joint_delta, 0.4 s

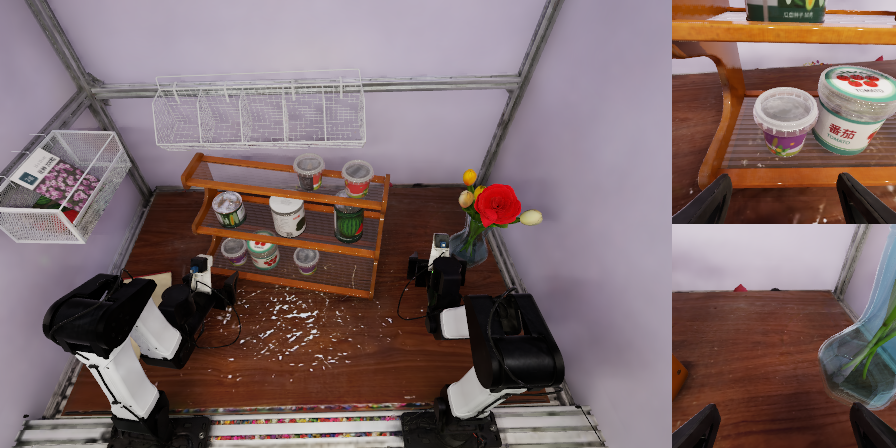R joints 0 88 20 48 10 0, 383 -331 105, 93 -16 -34, -15 -99 7, 92. L joints -9 104 12 78 3 1, 362 231 78, 94 -22 -26, -23 -97 1, 78. Camera -143 -65 871, 65 -1 -76, -2 -100 0

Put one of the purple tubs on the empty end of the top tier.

L501500500482504509499
